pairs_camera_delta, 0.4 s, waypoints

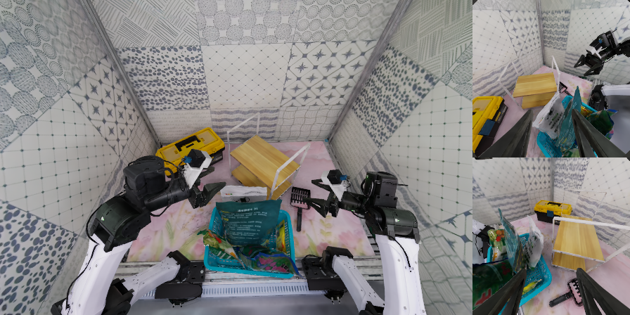R 256 115 611, -75 -15 64, 56 -66 50, 73. L -58 56 510, 79 -22 58, 56 65 -52, 59. Camera 894, -1 -63 -78

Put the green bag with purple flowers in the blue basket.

R: position x=+0 y=+0 z=-1 rotation rx=+0.0 ry=-0.3 rz=-0.6 grip=+1 | L: position x=+2 y=+12 z=+0 rotation rx=-1.1 ry=+1.1 rz=+2.8 grip=+1
